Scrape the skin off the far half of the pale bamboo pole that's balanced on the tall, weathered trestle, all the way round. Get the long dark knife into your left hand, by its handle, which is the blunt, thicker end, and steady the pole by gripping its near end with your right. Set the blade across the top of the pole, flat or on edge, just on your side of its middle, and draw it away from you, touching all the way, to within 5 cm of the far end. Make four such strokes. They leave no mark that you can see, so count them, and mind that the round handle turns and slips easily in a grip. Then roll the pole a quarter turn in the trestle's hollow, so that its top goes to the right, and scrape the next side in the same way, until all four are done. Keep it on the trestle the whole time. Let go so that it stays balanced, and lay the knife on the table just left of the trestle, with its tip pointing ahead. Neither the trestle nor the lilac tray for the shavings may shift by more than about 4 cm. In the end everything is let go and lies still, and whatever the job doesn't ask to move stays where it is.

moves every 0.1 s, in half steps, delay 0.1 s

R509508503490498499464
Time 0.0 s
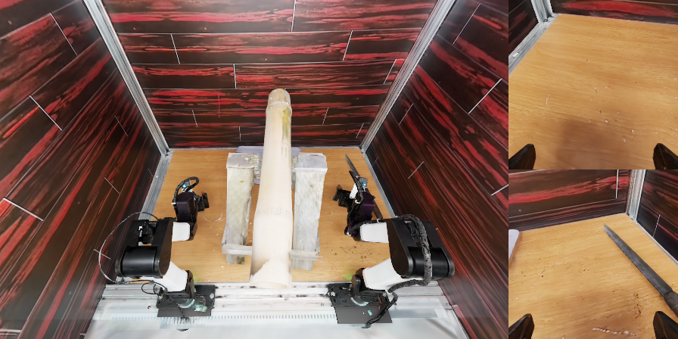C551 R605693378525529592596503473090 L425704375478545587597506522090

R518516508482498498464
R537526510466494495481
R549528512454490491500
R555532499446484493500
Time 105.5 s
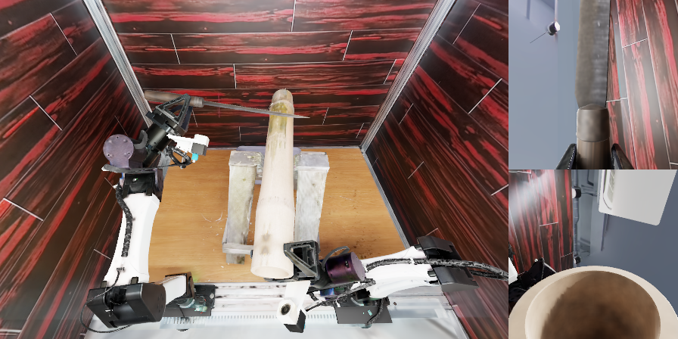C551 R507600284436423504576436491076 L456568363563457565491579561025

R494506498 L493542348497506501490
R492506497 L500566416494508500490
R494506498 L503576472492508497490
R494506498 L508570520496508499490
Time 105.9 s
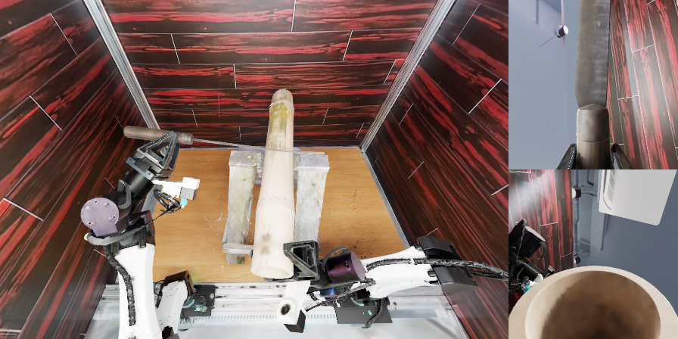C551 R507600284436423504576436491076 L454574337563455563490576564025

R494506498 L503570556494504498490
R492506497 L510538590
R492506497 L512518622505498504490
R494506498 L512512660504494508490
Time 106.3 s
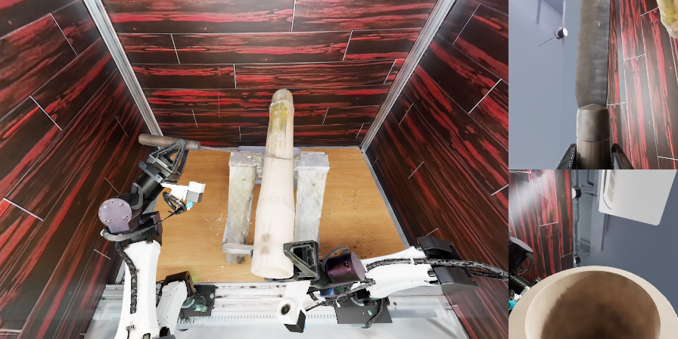C551 R507600284436423504576436491076 L456582345565455561497579561025

R494506498 L509506676506490508490
R494506498 L507502675510486509490
R494506498 L509506676510484509490
R494506498 L511502670511484510490
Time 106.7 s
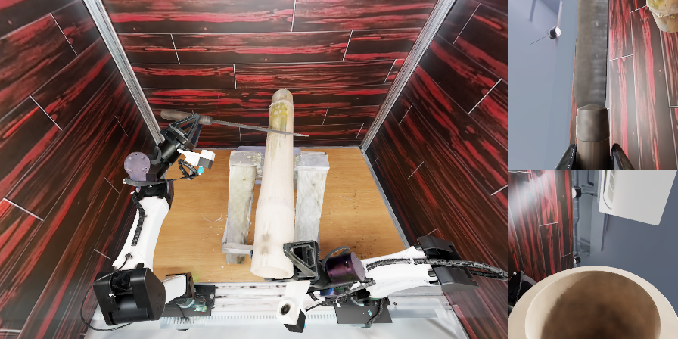C551 R507600284436423504576436491076 L459585374567457561500582558025

R495506496 L512502675511486510490
R494506498 L511508678508486509490
R494506498 L511512678506488508490
R492506497 L512512662504488508490
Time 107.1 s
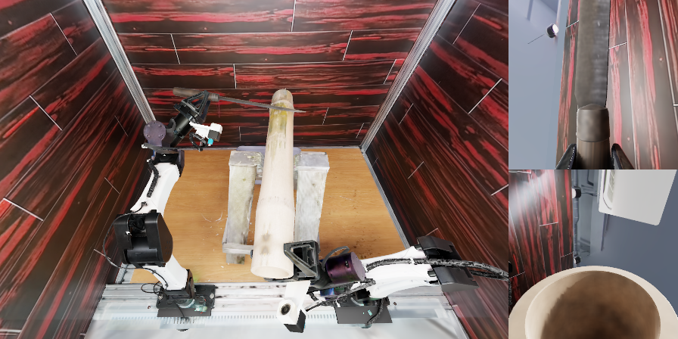C551 R507600284436423504576436491076 L461584400566455560498580561025

R492508497 L510512647501488509490
R492508497 L510464611499490508490
R492508497 L508414585498490506490
R492508497 L505426548497492503490
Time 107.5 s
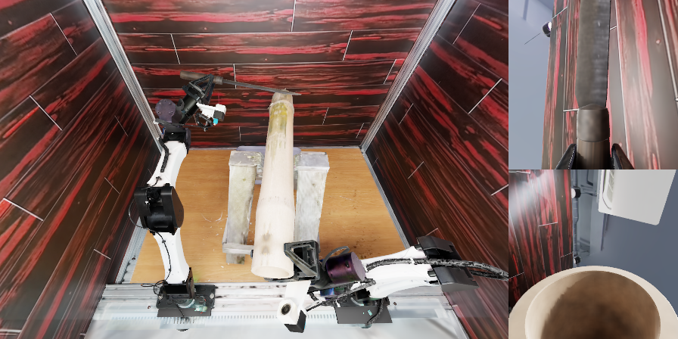C551 R507600284436423504576436492076 L462580422566455561495578563025

R492508497 L504460518493494502490
R492508497 L505508516487496500490
R492508497 L505522523487496500490
R492508497 L504512514494496500490
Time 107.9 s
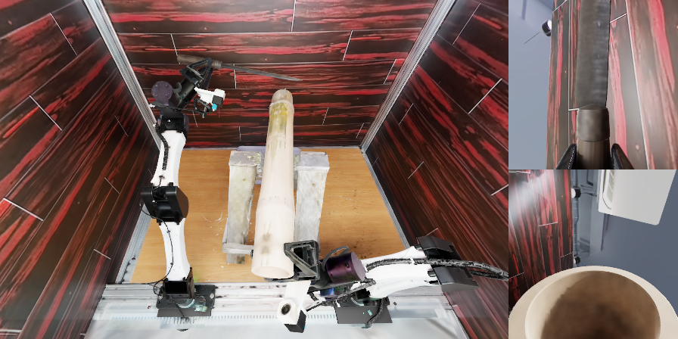C551 R507600284436423504576436492076 L462572425565456562493578563025

R492508497 L505506510
R492508497 L504502508
R492508497 L503498505
R492508497 L499496502
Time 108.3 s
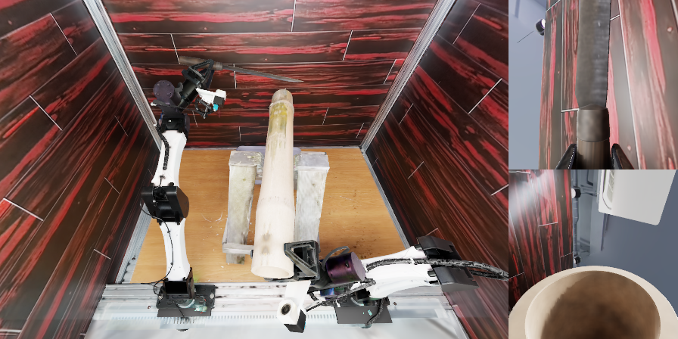C551 R507600284436423504576436492076 L463574426565458563492580560025

R492508497 L497496501
R492508497 L498496499
R492508497 L499496497
R492508497 L499496497
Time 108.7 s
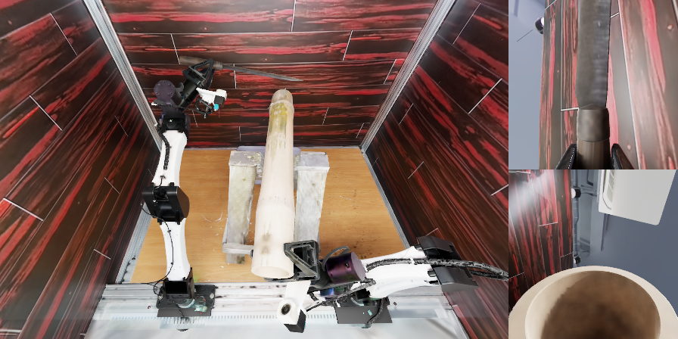C551 R507600284436423504576436492076 L463574427564458564492579560025

R492508497 L501498498
R492508497 L499496497
R492508497
R492508497
R492508497
R492508497
R492508497
R492508497 L497496497494498494490
R492508497 L493492496488496485490
R492508497 L479496493475490475490
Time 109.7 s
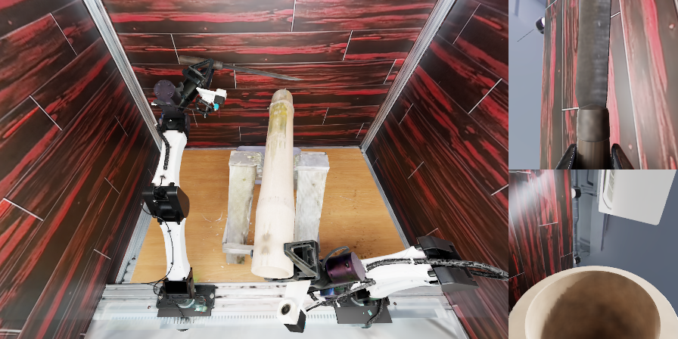C551 R507600284436423504576436492076 L463574427564458564492580560024

R492508497 L470492484464488463490
R492508497 L461482464461486458490
R492508497 L454468447462484456490
R492508497 L448480441462484456490
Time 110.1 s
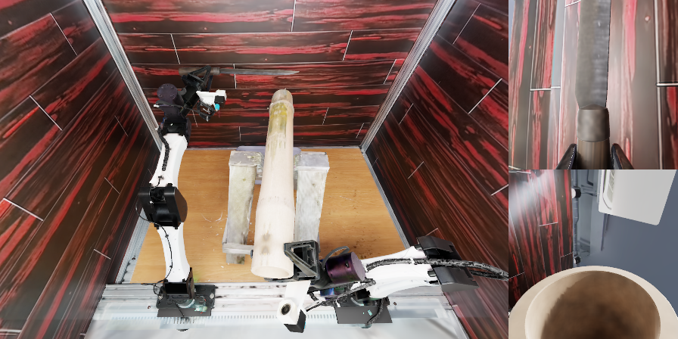C551 R507600284436423504576436492076 L458581431553464577501591542024

R492508497 L447502444458484455490
R491510495502500494490 L443534450454484455490
R487514494503500492490 L444556454452484455490
R487514494503500492490 L439572448451482456490
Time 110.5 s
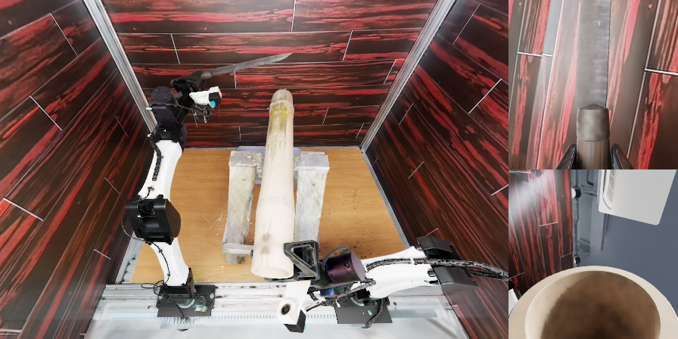C551 R507600284436423504576436492076 L450585424538472588517596523024

R489512494503500492490 L433578442451480456490
R489512494503500492490 L435580430456478456490
R489512494501498490490 L438580420458478456490
R491510495501498492505 L447588413459478457490
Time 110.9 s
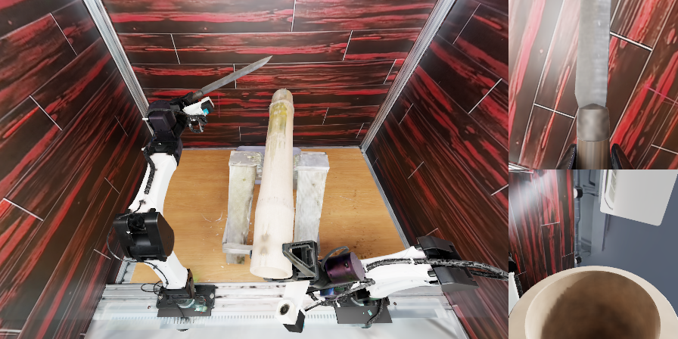C551 R506601284435424504575435491076 L440603418523493597535594499024

R493508496501498492500 L451594412461478458490
R496508494500498494507 L457604412462478456490
R496506494 L466610413462478456490
R494508494502498494509 L474616413463478454490
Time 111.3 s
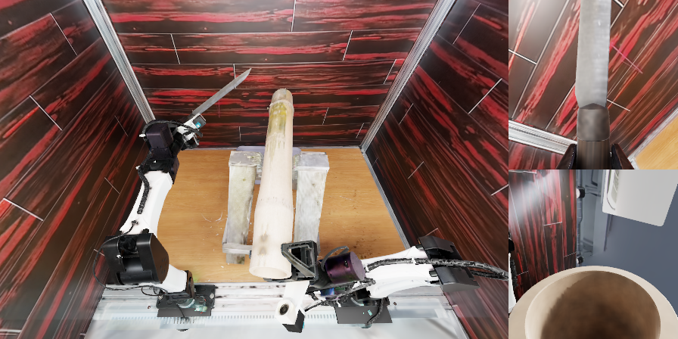C551 R506601284434425504574434491076 L432622405509513599553583484024

R493508496 L482618414463478454490
R493508496502500494514 L490618415465478453490
R496506494506502496500 L496618417465476453490
R500498487513502500496 L504618417465476453490
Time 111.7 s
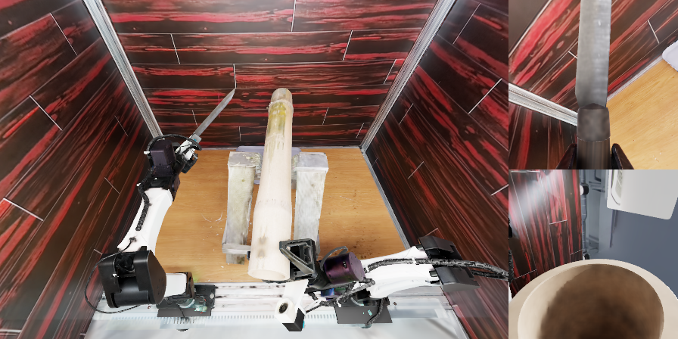C551 R504603286431428508572430497085 L428645392500535594571566476024

R511480480518502508490 L512618418465476453490
R515478480520502509500 L519618416465474453490
R515478480520502509500 L528618415465474453490
R515478482518502510509 L533616414464474455490
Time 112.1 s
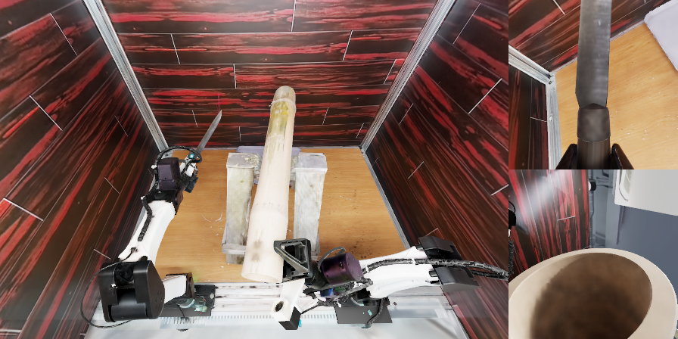C551 R503605286429430509570428497080 L428667379494555583586545477024

R513480485514500509510 L533614414464472455490
R511482491508500507506 L536612411464468456490
R509486497504500506500 L538610409463466458490
R507488498 L540606406462464462490
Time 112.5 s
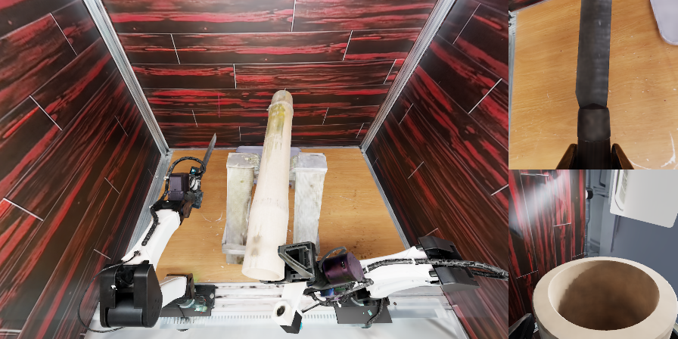C551 R504604284430429503571430492089 L433687365494572569596523484024

R506490502 L538602405459462463490
R505492504 L536612430471472472490
R503492503 L533628456483482482490
R503492503 L527618477493492489490
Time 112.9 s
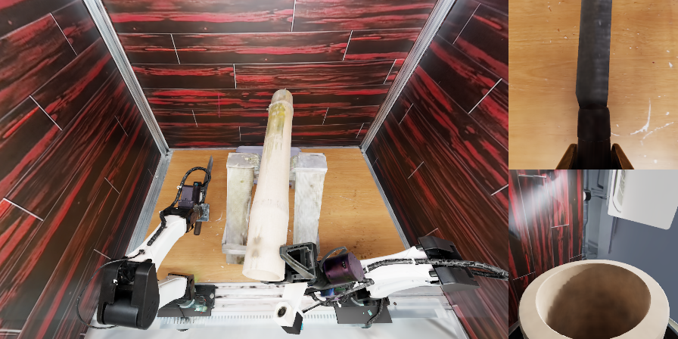C551 R504603283431428502572431491089 L439703353495584554600508497024

R501494503 L521586494501496492490
L515538513513498494490
L514516521517498493490
L511514510510500495490
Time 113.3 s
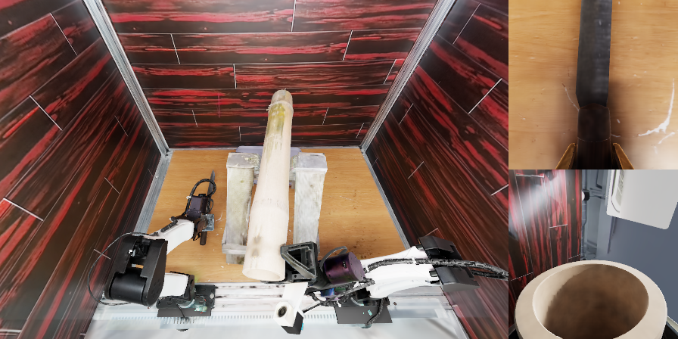C551 R505602283431427502572432491089 L441718350494587549600506500024

L508516501506502496490
L506512496
L507510492
L506508489
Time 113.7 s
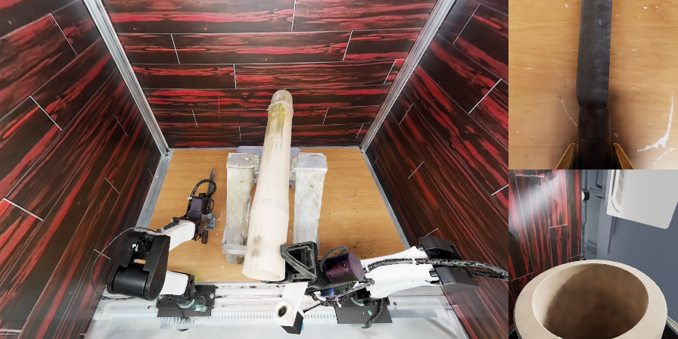C551 R505602283432427502572432491089 L441719352494585553600506502024

L506510487
L504510487
L504510487
L506508489
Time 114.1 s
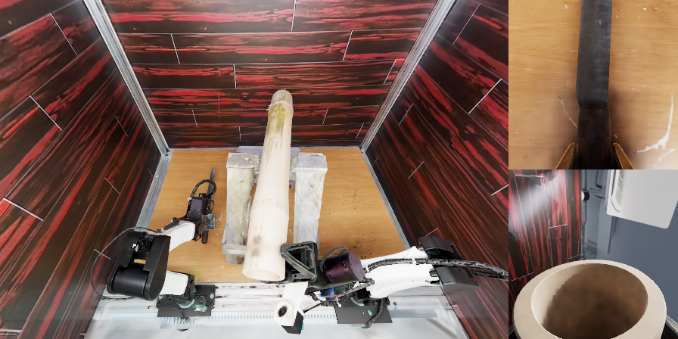C551 R505602283432427502573432492089 L441719352494585553600506502024

L506504494
L506502494
L506502494
L504502493
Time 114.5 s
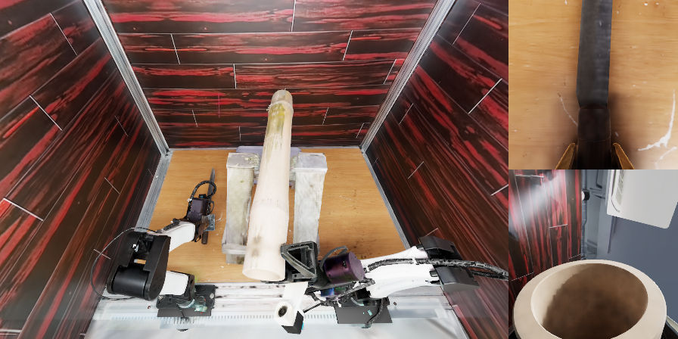C551 R505602283431427502572432492089 L441720351495584553600505502025

L504504493
L504504493
L502504494
L502504494
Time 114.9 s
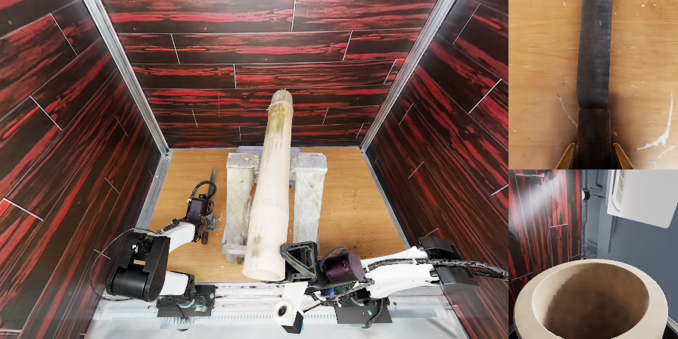C551 R505602283431427503572431492089 L442719351495584554600505501025

L502504494
L500504494
L499502496
L499502497
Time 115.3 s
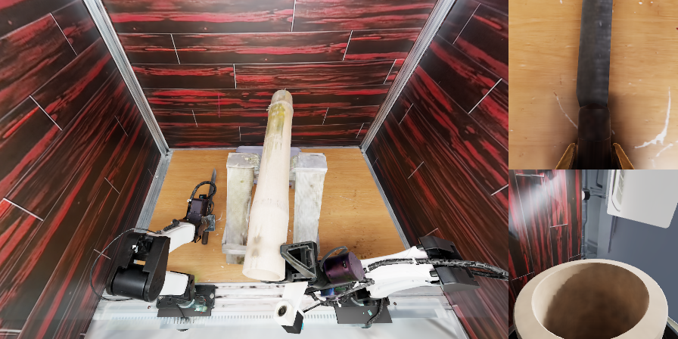C551 R505602283431427503572431492089 L442720351496584554600504500025

L499502497
L499502497
L499502497
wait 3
L499502496498500499530
L499502497498500499530
L499502497498500499524
hold
L498496506
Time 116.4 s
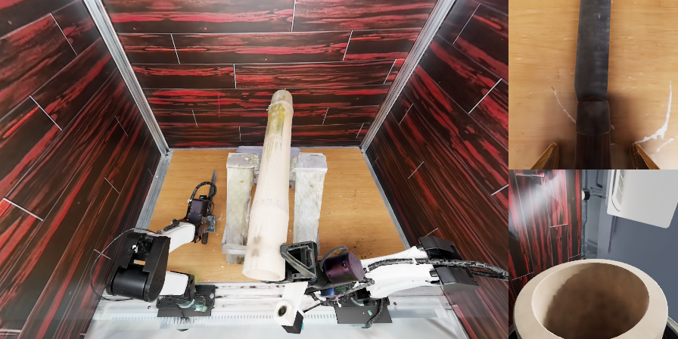C551 R505602283431427503572431492089 L442720350497586552600504500053

L498496506
R501500492 L499484497
R499500485 L499470489
R499500470 L495442471
R497500457 L491424457
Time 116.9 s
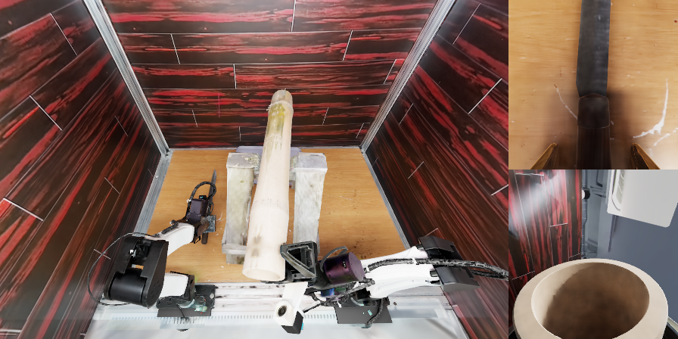C551 R505602283431427503572431492089 L442718349497585553600504500053

R494502448 L483410442
R493502445 L476406433495500503500
R489506444501506498500 L474418432491500503500
R488508441503506499500 L474436432486500504500
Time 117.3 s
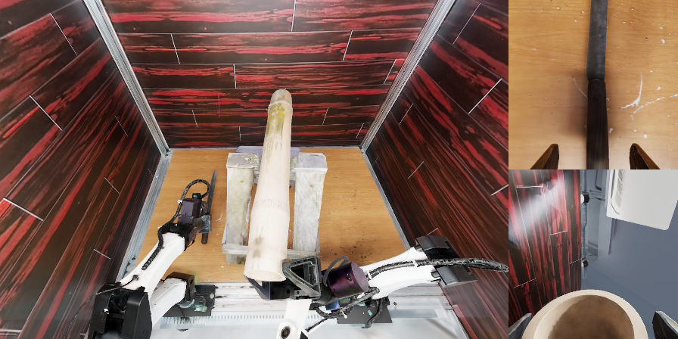C551 R504601274431427502573431494089 L441702343498581558600502500053

R495514446501508492500 L483470450484502505500
R502522448501508484500 L490494465486502504500
R523538457501508477500 L494504479489502503500
R537550464502508473500 L495500490495502503500
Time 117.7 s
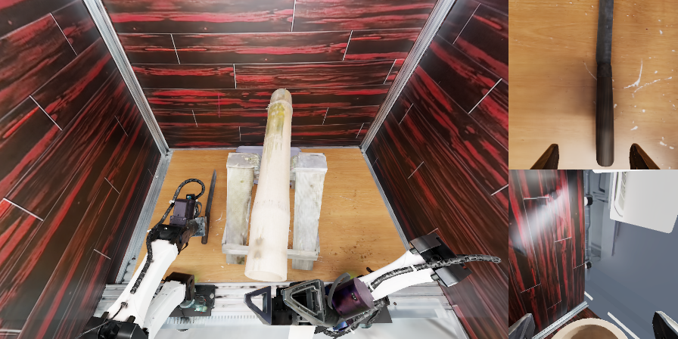C551 R505602264429430502570429495089 L439696336497584554600503501053

R547558480502508473500 L496496499
R541564484505508472500 L497492503
R518556491506508475500 L496492505
R501546492508506482500 L498492506
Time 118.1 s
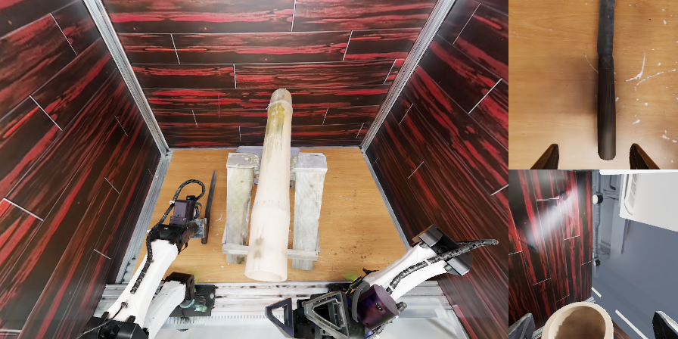C551 R514606261424436505564423496089 L438696335497585552600504500053

R488538492509506486500 L501492504
R487536489510502489500 L501496503
R490532486509500490500
R490532484509498490500
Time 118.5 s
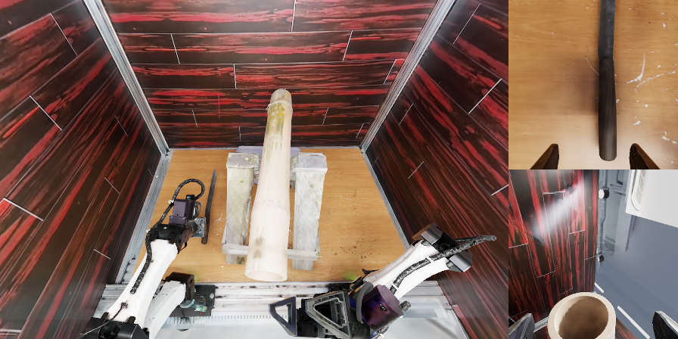C551 R514607262421439508561421495089 L438696335496585553600504500053

R492524487509498492500
R493514489506498496500
R496506492
R498504493
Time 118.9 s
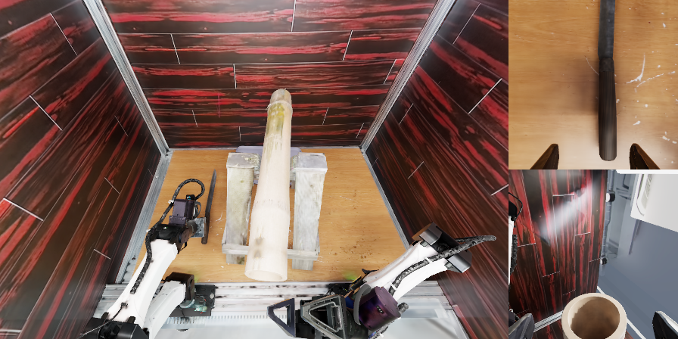C551 R513610261419442506558419492089 L438696335496585553600504500053

R501500496
R501498496
R503498499
R503498499
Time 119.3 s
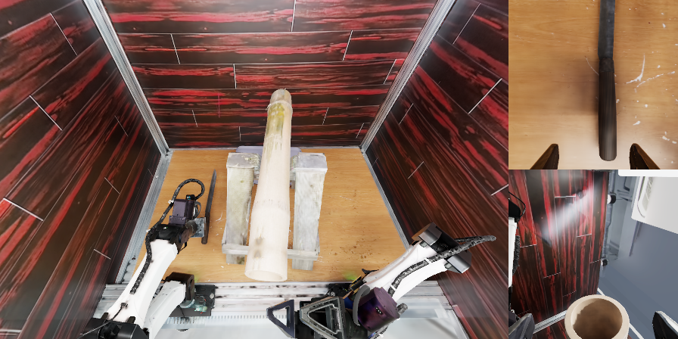C551 R513611260419442505558419491089 L438696335496585553600504500053

hold
hold
hold
hold
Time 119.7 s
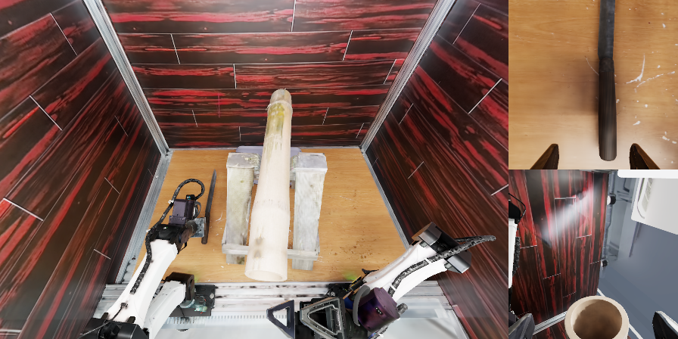C551 R513611260419442504558419492089 L438696335496585553600504500053

hold
hold
hold
hold
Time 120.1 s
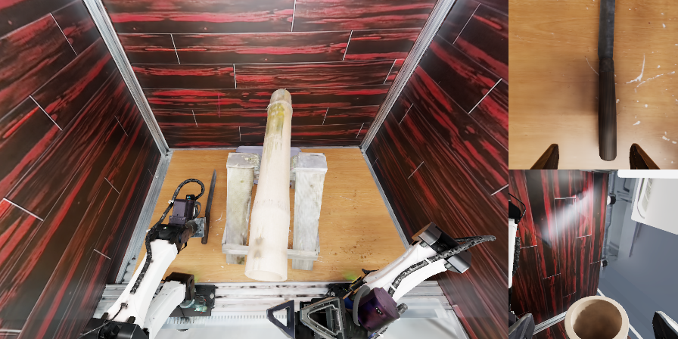C551 R513611260419442504558419492089 L438696335496585553600504500053

hold
hold
hold
hold
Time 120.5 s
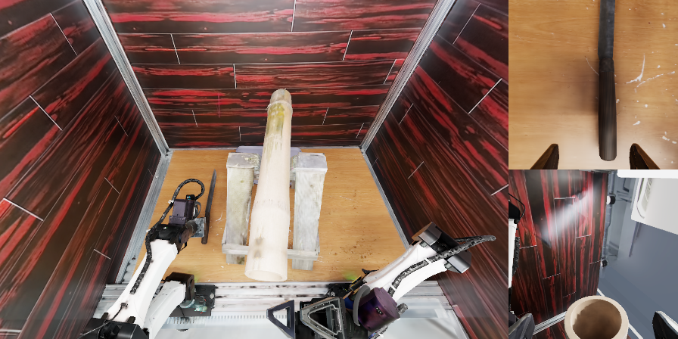C551 R513611260419442504558419492089 L438696335496585553600504500053

done
